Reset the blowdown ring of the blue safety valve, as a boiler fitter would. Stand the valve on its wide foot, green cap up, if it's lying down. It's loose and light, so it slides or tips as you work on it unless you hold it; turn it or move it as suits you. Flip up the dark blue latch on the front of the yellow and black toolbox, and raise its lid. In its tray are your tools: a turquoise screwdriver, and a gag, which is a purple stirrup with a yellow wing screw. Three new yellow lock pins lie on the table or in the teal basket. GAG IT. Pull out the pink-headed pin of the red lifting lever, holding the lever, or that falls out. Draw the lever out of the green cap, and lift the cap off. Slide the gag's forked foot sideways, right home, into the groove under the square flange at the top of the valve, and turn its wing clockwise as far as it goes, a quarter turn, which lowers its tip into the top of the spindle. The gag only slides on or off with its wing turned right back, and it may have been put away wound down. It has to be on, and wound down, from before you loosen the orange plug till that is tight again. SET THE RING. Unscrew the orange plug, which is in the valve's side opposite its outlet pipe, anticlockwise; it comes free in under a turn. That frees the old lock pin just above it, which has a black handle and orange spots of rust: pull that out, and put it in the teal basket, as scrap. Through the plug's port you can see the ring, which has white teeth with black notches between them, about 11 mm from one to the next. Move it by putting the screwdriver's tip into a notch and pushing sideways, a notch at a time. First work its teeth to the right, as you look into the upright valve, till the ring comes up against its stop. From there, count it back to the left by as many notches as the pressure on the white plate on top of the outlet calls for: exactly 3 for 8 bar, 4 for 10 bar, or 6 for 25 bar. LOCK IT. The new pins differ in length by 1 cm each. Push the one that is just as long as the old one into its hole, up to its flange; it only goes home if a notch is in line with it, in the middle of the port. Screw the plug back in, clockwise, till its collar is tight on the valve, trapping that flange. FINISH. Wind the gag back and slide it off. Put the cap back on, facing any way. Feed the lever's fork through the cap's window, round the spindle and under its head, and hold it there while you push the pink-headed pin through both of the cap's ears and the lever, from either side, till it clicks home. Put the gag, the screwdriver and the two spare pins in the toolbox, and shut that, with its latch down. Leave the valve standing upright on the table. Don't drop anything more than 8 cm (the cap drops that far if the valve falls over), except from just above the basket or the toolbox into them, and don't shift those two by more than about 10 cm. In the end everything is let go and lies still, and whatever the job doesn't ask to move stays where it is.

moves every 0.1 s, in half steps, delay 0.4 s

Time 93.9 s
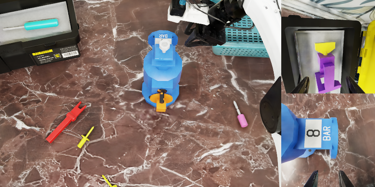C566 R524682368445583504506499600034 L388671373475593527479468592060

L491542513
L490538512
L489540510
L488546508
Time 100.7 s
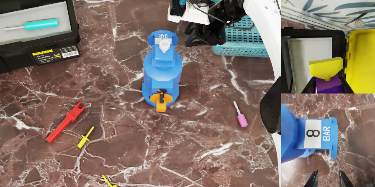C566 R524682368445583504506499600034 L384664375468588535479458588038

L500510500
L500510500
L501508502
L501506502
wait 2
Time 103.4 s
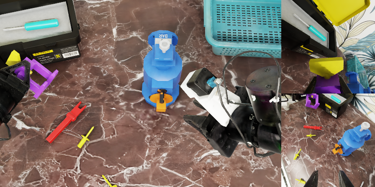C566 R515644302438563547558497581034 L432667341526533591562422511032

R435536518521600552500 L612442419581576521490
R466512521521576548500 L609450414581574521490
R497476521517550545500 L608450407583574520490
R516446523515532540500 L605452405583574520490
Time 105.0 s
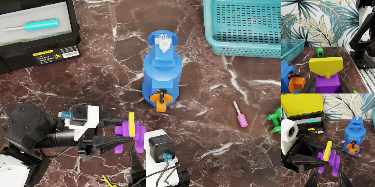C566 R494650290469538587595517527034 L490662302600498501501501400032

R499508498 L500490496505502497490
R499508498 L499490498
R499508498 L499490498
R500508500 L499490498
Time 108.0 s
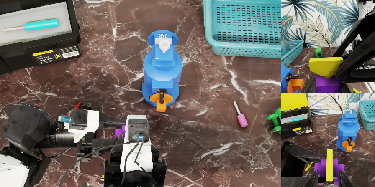C566 R490656298491546588599512504034 L490662300600498498498505400032

R502484508503500505500
R503484505503500505500
R504484505503500505500
R506484504503502505500
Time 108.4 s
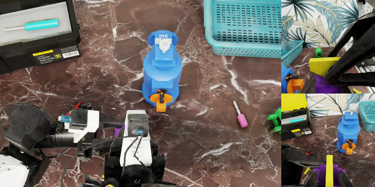C566 R490657300491545589599511504034 L490662300600498498498505400032

R506482504503502505500
R504482503503502505500
R504484503503502505500
R501488502
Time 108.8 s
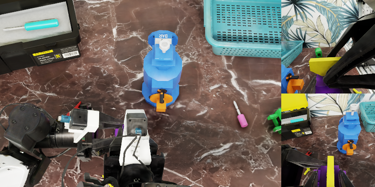C566 R489657301491545589599511504034 L490662300600498498498505400032

R501492502
R501494502
R501494502
R500494500
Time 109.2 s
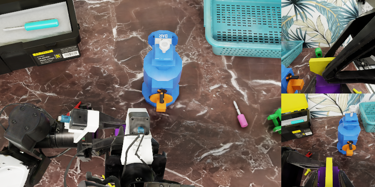C566 R490655301491545589599513504034 L490662300600498498498505400032

R500494500
R501494502
R500494500
R498496501
R498496501
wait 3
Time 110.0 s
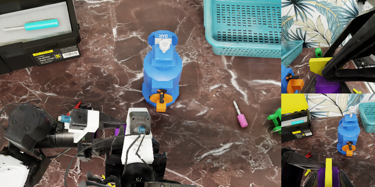C566 R490655301491544589599513504034 L490662300600498498498505400032

hold
R500502500500500500495
R500502500500500500495
R500502500500500500494
R500502500500500500494
R500502500500500500494
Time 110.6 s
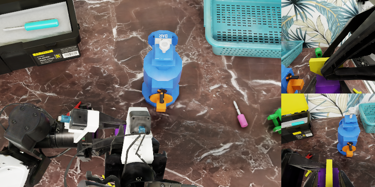C566 R490654301491544589599513504033 L490662300600498498498505400032

R500502500500500500494
R500502500500500500494
R500502500500500500494
R500502500500500500494
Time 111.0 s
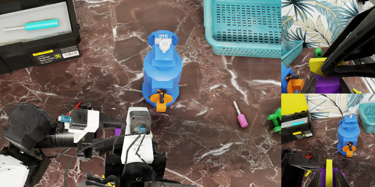C566 R490654301491544589599513504025 L490662300600498498498505400032

R500502500500500500494
R502502499499500498494
R502502499499500498495
R500502500500500500495
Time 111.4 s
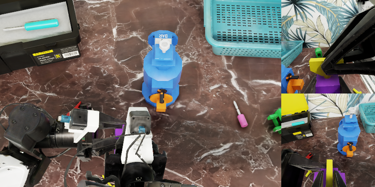C566 R490654301491544589599514504017 L490662300600498498498505400032

R499502498498500501495
R497502499498498501495
R497502499498498501495
R497502499498498501495
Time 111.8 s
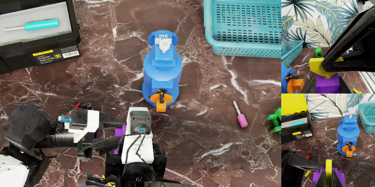C566 R490654301491544590599513503010 L490662300600498498498505400032

R497502499498498501507
hold
hold
hold
hold
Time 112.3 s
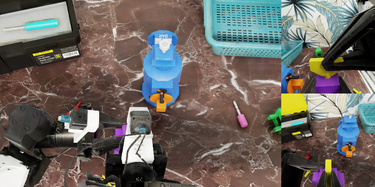C566 R490654301491544590599513503008 L490662300600498498498505400032

hold
R497500499501486502500
R497500499503472501500
R496498497504458500500
R494494501508450498500 L498494501
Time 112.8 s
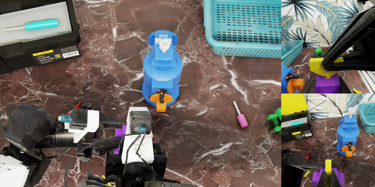C566 R490655301491544589599513504008 L490662300600498499499505400032

R492492502510448497500 L497494504
R490492503512446497500 L497492504506498499490
R492492502513446494500 L497492504508498498490
R492492502513446494500 L497492504508500498490
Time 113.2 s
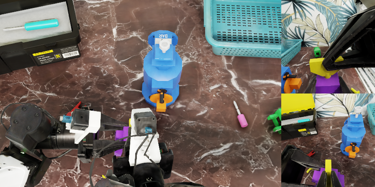C566 R491655301478543587597515518008 L490663300600499497497502400032

R491492500513446496500 L497492504506500499490
R491492500513444496500 L497492504506500499490
R493492499513444496500 L499492503506500499490
R494492496512444497500 L499494503
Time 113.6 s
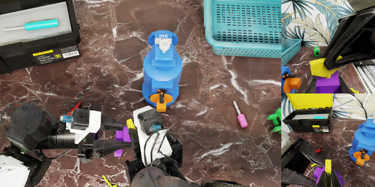C566 R490656301454540579589514544008 L490663300600499497497502400032

R495496494512444497500 L500496500
R496498491509444496500
R496500491509444496500
R495500489507444497500
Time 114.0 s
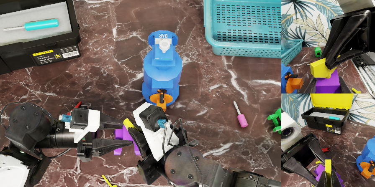C566 R490655301434537566573510567008 L490663300600499498498503400032

R497502488507442497500 L500502496
R496504491505442497500 L500504496
R496502491505442497500
R496500491505442497500
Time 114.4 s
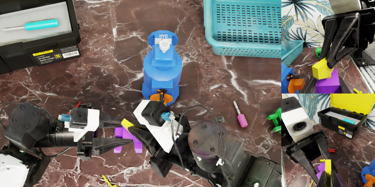C566 R490654301419535547552506585008 L490662301600498499499505400032

R496500491505442496500
R496500491505442496500
R497500490505440496500 L502502495
R501502488503440496500 L503502492
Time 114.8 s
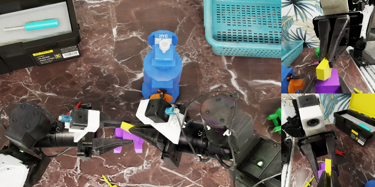C566 R490654301409533525527501596008 L490662301600499498498506400032

R500502487501456497500 L503504492
R502502486497472499500 L503504492496504500490
R504502480496482500500 L503504488496506500490
R502502481494484501500 L503504488496506500490
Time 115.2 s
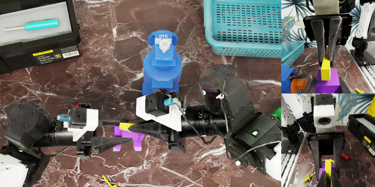C566 R489654302406534501500497600008 L489662302600498500500507400032

R502504481494486501500 L501506488494506501490
R503504483493486499500 L501506488494506501490
R501506484493488499500 L502508490494506501490
R500506487494490501500 L500508491495504503490
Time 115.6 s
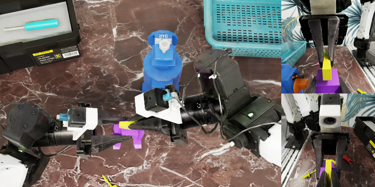C566 R489654302407535493491494599009 L489661302600498502502508400032

R500506487494492501500 L501508493496504502490
R501504488496494500507 L499506494
R499502489496496500500 L500504496
R500502491 L501504497
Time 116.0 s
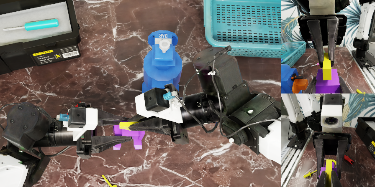C566 R489653302407535490488495599009 L490661302600497501501507400032

R500500496
hold
hold
R500500500497500499524
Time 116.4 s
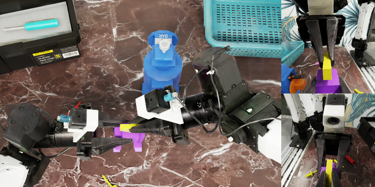C566 R489654301407535488485496599010 L490662301600498500500506400032

R499500503498500501524
R498500510500504500515 L499502512
R496500520504510498500 L500498522500488500490
R528492526505512496500 L501496524502486499490
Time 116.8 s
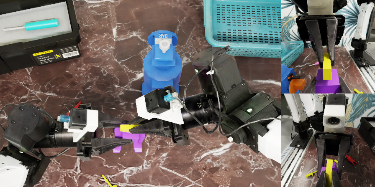C566 R490654300407535486484497599014 L490662300600498498498506400032

R560482533505512496500 L500496522502486499490
R565478533505512496500 L501496520502488499490
R553474521507510497500 L502496517502490499490
R532482511509506496500 L501496511502494499490
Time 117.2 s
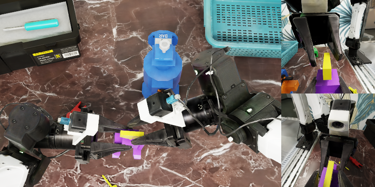C566 R490653298407532481480499598033 L490663298600499493493504400032

R522492514508506494500 L501496506
R540498556508510485500 L499496503
R564506596507514479500 L500496500
R577518623506514471500 L497484517500478500490
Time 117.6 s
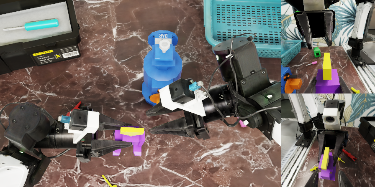C566 R499651302407532484483501599033 L490663300600499497497504400032

R585538616501512466500 L493472537500454500490
R581552603499510461500 L489458554497432499490
R579560599499510456500 L484458563496420500490
R575570604498510450500 L481470576487410502490
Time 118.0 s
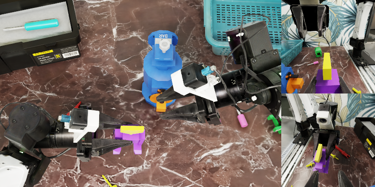C566 R505647311407534488486497599033 L490663301600499499499504400032

R572578607497512448500 L474482584484406503490
R567590610495514444500 L470484590482402504490
R562598610494516441500 L464474595486400503490
R548610608493518439500 L461460594489398501490
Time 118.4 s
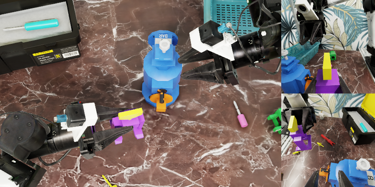C566 R516650332410543494491496600033 L489654306596496527527506404032

R538620606492520437500 L453452592492396497490
R519634595492522437500 L456468570494422496490
R505642589492524437500 L458486547495448498490
R500608555493520448500 L466498526495470498490
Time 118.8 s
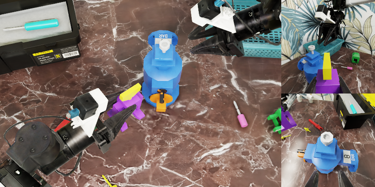C566 R522659351419558499495496600033 L489651316577502564564502423032

R509570536497518461500 L481494511498484496490
R524536522499516471500 L492486506500492496490
R527518523503514479500 L495482504501496493490
R527516523504514480500 L499484503502498495490
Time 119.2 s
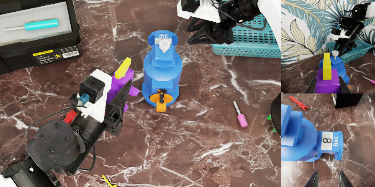C566 R522675365433574501499499600033 L485647324551504586586502449032

R526516521502512481500 L502488499
R524518517503510483500 L502492499
R520516513503508488500 L502494499
R515518508500506491500 L502494499
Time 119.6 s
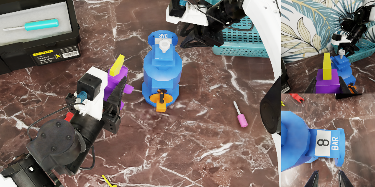C566 R520680366438578500500500600033 L483647326545505589589502454032

R510512502499502494500 L502496499
R504502500 L502496499
L502496499
L500496500
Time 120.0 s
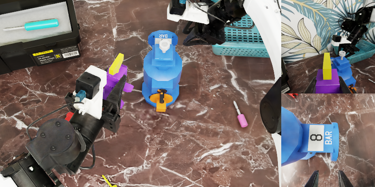C566 R523681368443582503505500600033 L483647326545505589589501455032

L500496500
L500496500
R497498499 L500496500
R496498500 L500496500
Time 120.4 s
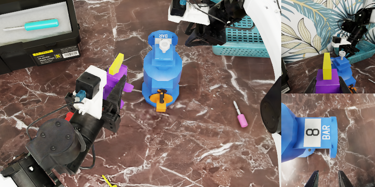C566 R524682368445583504506499600033 L483646326545505589589501455032

R496498500
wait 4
R483514506498500501500
R472526511
R467534514496502500500
R472532507493502499500
R473526504495504498500
R479520503
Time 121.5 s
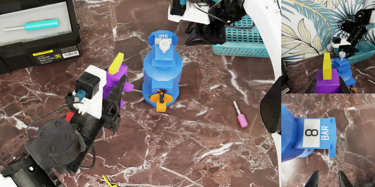C566 R524682369445583505506498600033 L483646326545504589589501455032

R483520502
R486522503
R488528499
R488528499
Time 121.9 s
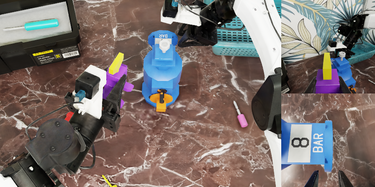C566 R520686370445583503505500600033 L483646326545504589589501455032

R488532497494502496500
R488530497
R490526498
R493520499
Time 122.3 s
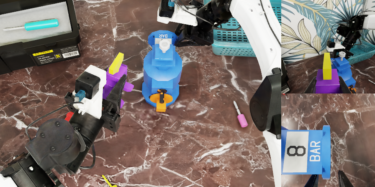C566 R518687371444583504506499600033 L483646326545504589589501455032

R497516499
R497514499
R498514496
R498514496
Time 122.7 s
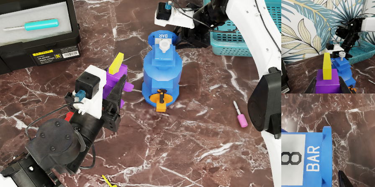C566 R516690371444583503506500600033 L483646326545504589589501455032

R498514496
R499512498
R501508497
R502506499
hold
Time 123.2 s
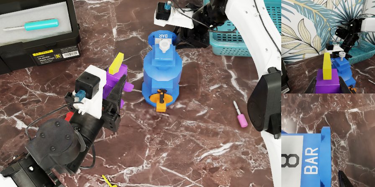C566 R516690371444583503506501600033 L483646326545504589589501455032

hold
hold
R500498500501500502467
R500498500501500502467
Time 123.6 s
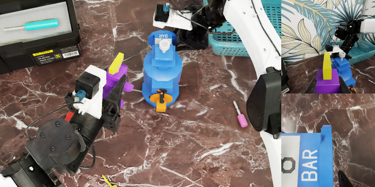C566 R516692371446584502507502600033 L483646326545504589589501455032

R500496500501500502486
R499494498503500501492
R500494500503500501492
R500494500501500502492
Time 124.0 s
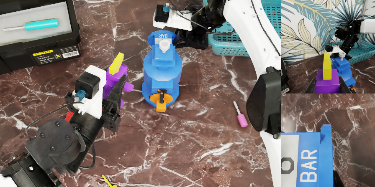C566 R516692371446584502507502600009 L483646326545504589589501455032

R500494500
R500494500
R500494500
R500494500
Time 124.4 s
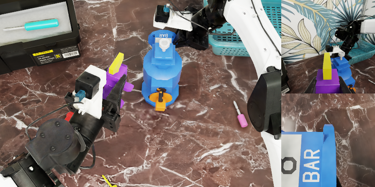C566 R516692371445584503507501600009 L483646326545504589589501455032

R500488500
R498482501
R510472493
R522462481
R522464476
R518466473
R515466480
R510468484
